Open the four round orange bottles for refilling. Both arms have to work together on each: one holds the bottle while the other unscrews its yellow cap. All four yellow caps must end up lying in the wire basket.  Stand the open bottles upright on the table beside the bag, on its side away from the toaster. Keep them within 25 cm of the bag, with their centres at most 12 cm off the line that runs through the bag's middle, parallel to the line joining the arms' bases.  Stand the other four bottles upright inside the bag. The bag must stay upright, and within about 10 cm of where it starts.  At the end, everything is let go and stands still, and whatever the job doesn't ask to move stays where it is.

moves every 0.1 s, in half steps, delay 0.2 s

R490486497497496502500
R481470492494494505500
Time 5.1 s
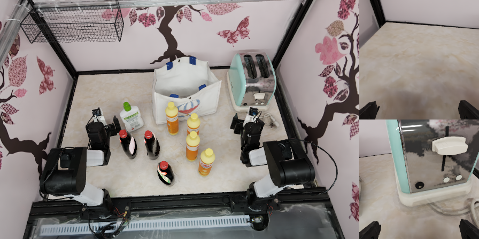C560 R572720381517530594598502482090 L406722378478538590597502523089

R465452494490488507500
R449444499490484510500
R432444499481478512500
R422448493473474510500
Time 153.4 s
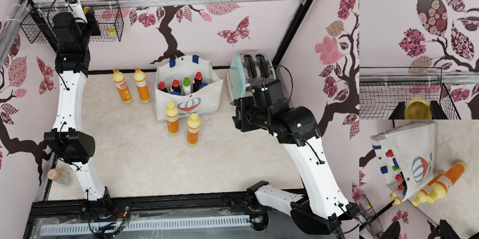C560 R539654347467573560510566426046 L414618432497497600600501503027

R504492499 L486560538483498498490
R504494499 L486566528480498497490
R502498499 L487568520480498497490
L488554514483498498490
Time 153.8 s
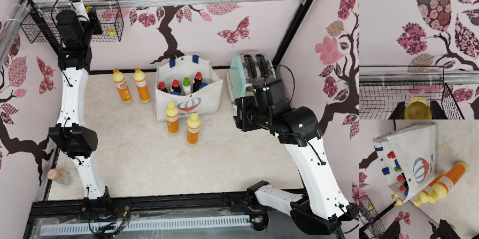C560 R540653347467572561509567426046 L414622437497501600600501503027

L488546511486498498490
L487532510490498497490
L487530510492498499490
L489530508492498499490
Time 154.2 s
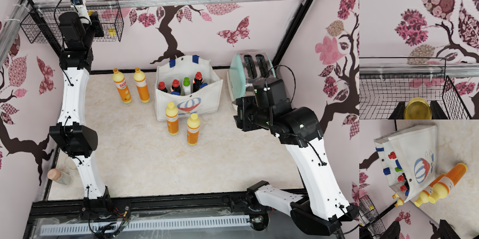C560 R540653347468572562508567426046 L414626437497504600600501503027

L487530510492498499490
L489528508492498499490
L493522508493500498490
L499518508
L502510506
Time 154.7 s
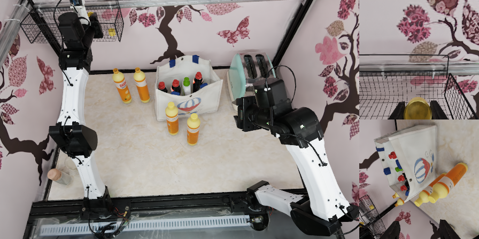C560 R540653347467572562508567426046 L413628438496507600600501504027

hold
L502486496
L502486496
L502486496
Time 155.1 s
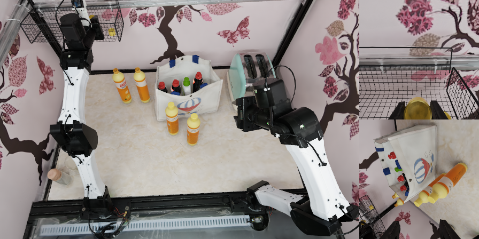C560 R540653347468572561508567426046 L412631439496510599600501504027

L500488497
L502490499
L502492499
hold
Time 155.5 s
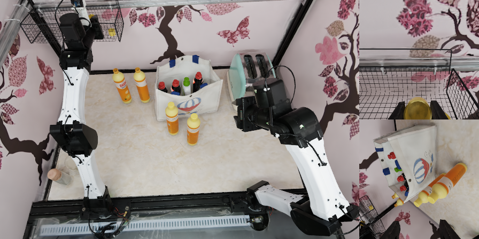C560 R540653347468572561508567426046 L412630438496509600600501504027

hold
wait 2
L500504500500500500518
L500504500500498500518
L500504500500498500516
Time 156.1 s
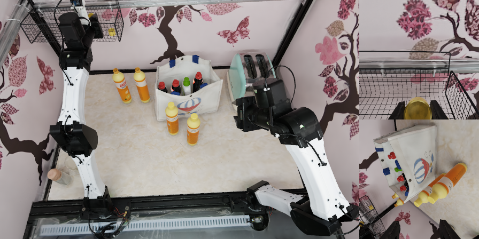C560 R540653347468572561508567426046 L413629438496508600600500504028

hold
hold
hold
L503474480
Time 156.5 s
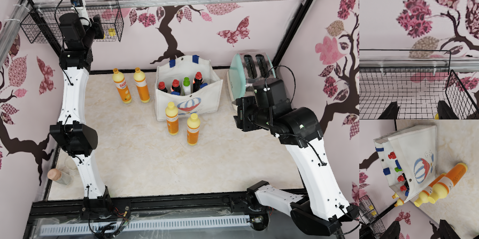C560 R540653347468572561508567426046 L413630438496509599600500504044

L503452460506500501500
L505444451508500501500
L505436441508500501500
L509434438511502502500
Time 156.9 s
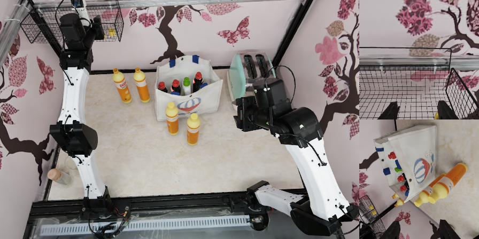C560 R540653347468572561508567426046 L413630437496510599600500504044

L509440443511502502500
L514460449508504501500
L516470455508504501500
L520480457508506501500
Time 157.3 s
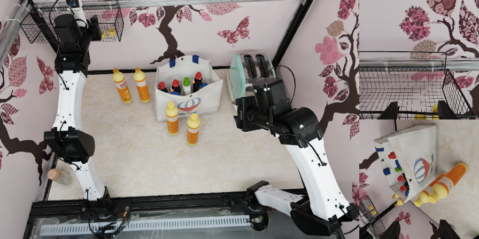C560 R540653347468572561508567426046 L413625430496508600600500504044

L522480456508506501500
L530476450511508502500
L536474445514510502500
L542478436516514501500
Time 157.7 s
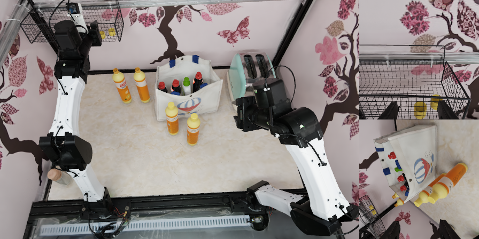C560 R540653347468572561508567426046 L414629425497509600600500503044

L544480429517516502500
L556500418517518502500
L567516409517522502500
L578542404514526502500
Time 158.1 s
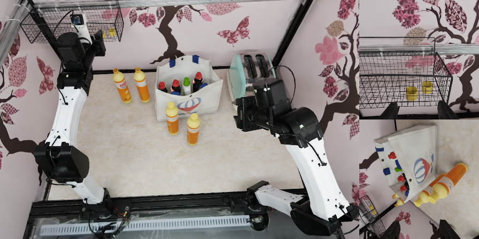C560 R540653347468572561508567426046 L419634416502508600600500498044

L582554403514526502500
L582564406511526502540
L583570407511526502540
L580568410511526502521
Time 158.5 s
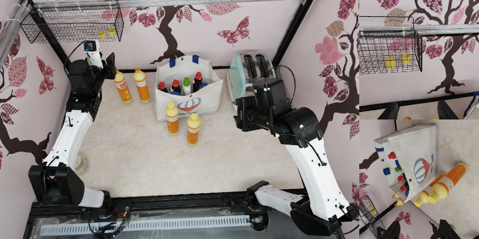C560 R540653347468572561508567426046 L431650401514510599599500486063

L578570411511524502500
L579570413510524500500
L579572415512524499500
L577582419510522500500
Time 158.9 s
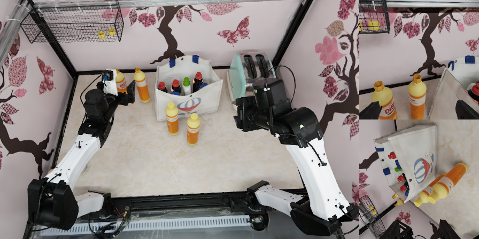C560 R540653347468572561508567426046 L444669386527512595596499473083

L575590423507518500500
L578590421504520502500
L581586419501520502500
L579574428504518499500
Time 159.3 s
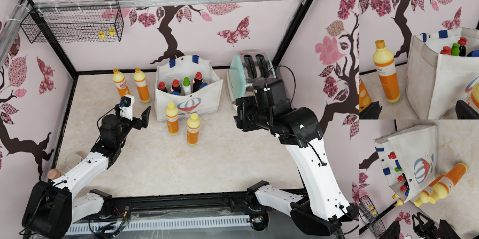C560 R540653347468572561508567426046 L458691371541517590591500459083

L574572439506514498500
L561558461506508495500
L552538476510504493500
L539506505514500489500
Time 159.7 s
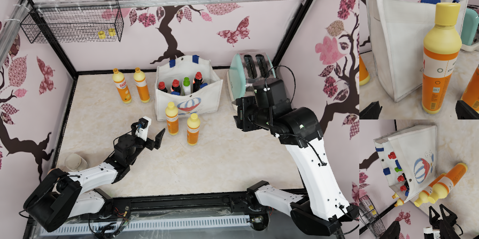C560 R540653347468572561508567426046 L472709358552523582585501447083

L531490522514498489500
L518476524513496490500
L514466519513496490500
L511464514511498492500
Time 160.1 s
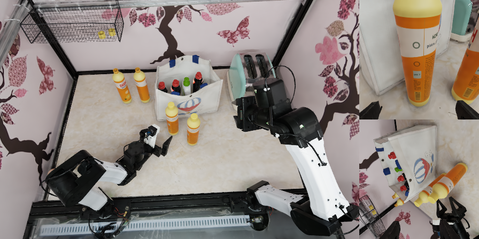C560 R540653347468572561508567426046 L477715357553522582584501446083

L507476510508498494500
L506484508505498496500
L506486508
L506490505
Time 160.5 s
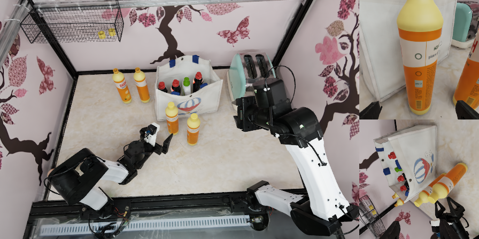C560 R540653347468572561508567426046 L477712359552517583585501447083

L505494504
hold
hold
hold
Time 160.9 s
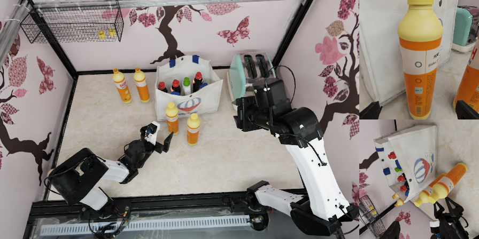C560 R540653347468572561508567426046 L478710359552515584585501447083

hold
L505504504503502498500
L509504508506502495500
L518504521510500493500
L527496535516500491500
L532490546517500490500
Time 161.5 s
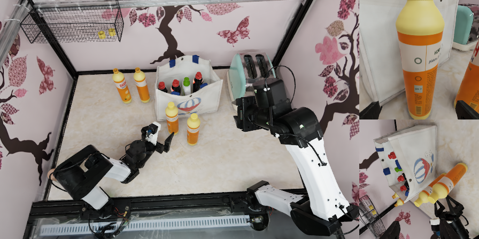C560 R540653347468572561508567426046 L479714361552516584585501447083

L532490549517502490500
L527488542514502492500
L522490539511502494500
L514494529506502498500
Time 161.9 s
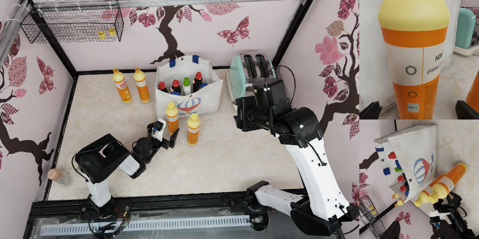C560 R540653347468572561508567426046 L485715368552509585585500447083

L511500524
L505504514501502502478
L500508507500502503478
L497510502500502503488
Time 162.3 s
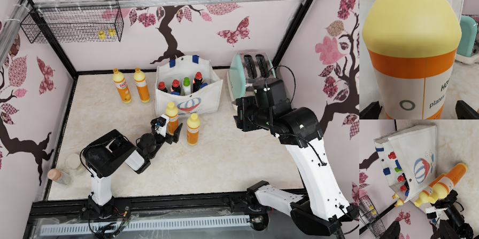C560 R540653347468572561508567426046 L488714373552505585585499448074

L496508501
L496508501
L496504501
L496504501500500503460
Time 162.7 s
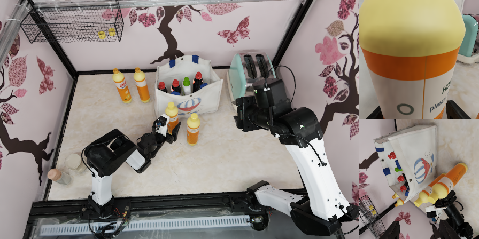C560 R540653347468572561508567426046 L488714373553506585585499447062

L497504500500500503460
L500504497500502503460
L500504497500500503460
L500504497500500503460
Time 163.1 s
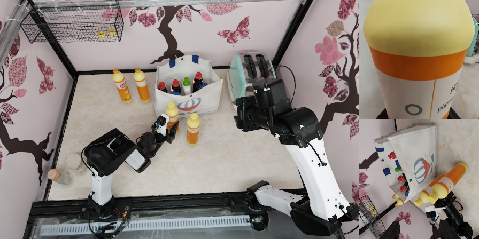C560 R540653347468572561508567426046 L488714373553506585585499447046

L500502497500500503460
L502466499504500499490
L504430502511500494490
L504432502509500496490
L502434503511500492490
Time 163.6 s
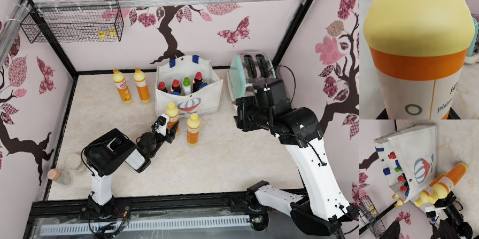C560 R540653347468572561508567426046 L488714373553507585585500447046

L502434503513500488490
L504434505515500486490
L504434505515500486490
L504434505516500485490
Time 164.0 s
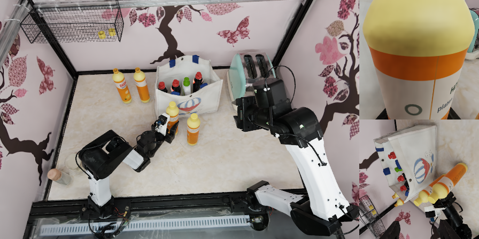C560 R540653347468572561508567426046 L488714373553510584585501447046

R478506501496496498500 L501408502519500486490
R455512504493492498500 L499380498523500488490
R413524508488484494500 L491384484532500496490
R387530513484480495500 L484404472538500504490
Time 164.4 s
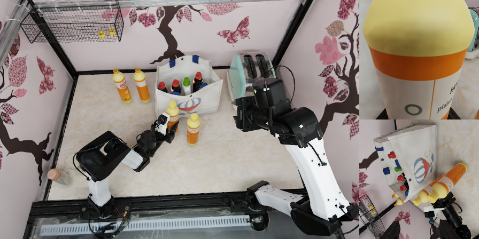C560 R538654347466573560512566426046 L487711372553511584585502447046

R366532518482478493500 L469458468542500526490
R357532520484480495500 L454496469543500543490
R359528519485480494500 L449492476546500548490
R365528517485480494500 L448468484550502543490
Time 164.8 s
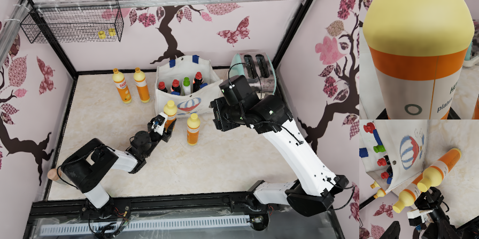C560 R516662348462581545529556422046 L483706368554507584582519446046

R385524514488484494500 L457450490546502531490
R403522508488486494500 L468444491540502520490
R426520498488488494500 L485442494533502507490
R441518495488490494500 L496446498527502500490
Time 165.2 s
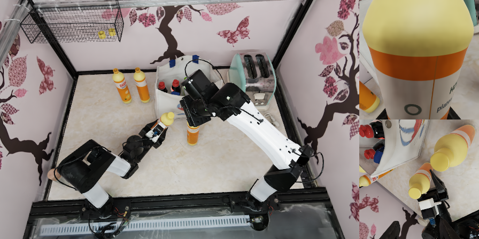C560 R495666352461585536540551423046 L474711366552512585573544449046

R467514490488494494500 L500450500522502493490
R486512488491498494500 L500448500520502490490
R498508487492500496500 L498448501519500488490
R500506487493500498500 L498448501519500488490
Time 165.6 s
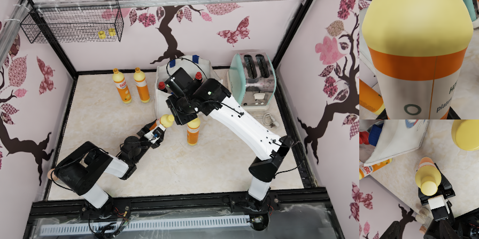C560 R488668353460586532544548424046 L474710365553512584570550449046

R499506488495500496500 L500450503519500488490
R499506488 L501456502516500488490
R498504491 L500466500513500490490
R499506496 L500476500508500494490
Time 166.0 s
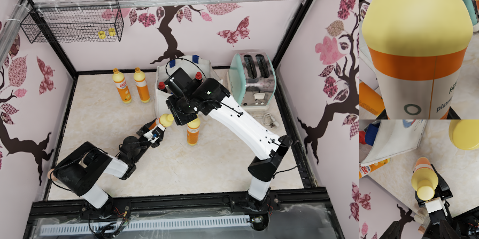C560 R488668352461587530544547424046 L474707365553507585571550451046

R500506500 L500488500
R500504500
hold
L500504500
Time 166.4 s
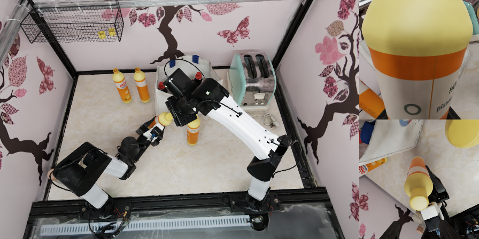C560 R488669351462588529545545423046 L474703365553501585573550453046

L500504500
L500504500
L500504500
L500504500
L500506500
L500506500
L500506500
L500506500
R489514506 L500506500
R481530512 L500506500
R475542516
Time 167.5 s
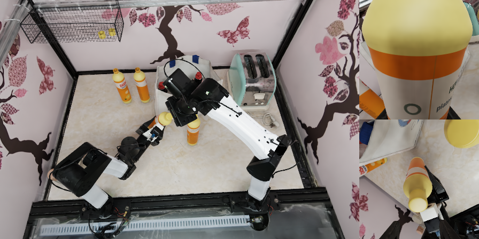C560 R488669351462588529545545423046 L474703365553502585573550453046

R474552519
R476544518
R479536516
R484522512502500503494
